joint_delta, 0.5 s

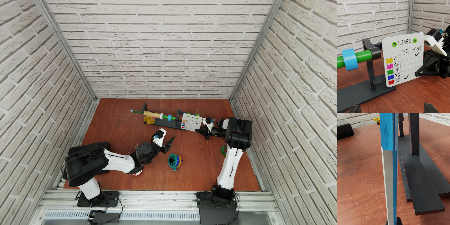R joints -16 131 77 -46 -79 -92, 399 -246 62, 24 95 -19, 95 -27 -15, 3. L joints -57 100 35 61 -18 -1, 290 -54 177, 77 -63 -7, -63 -78 0, 61. Camera -112 -58 881, 63 0 -78, 1 -100 0

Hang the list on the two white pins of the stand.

R500505513497505495497 L500500500500500500499
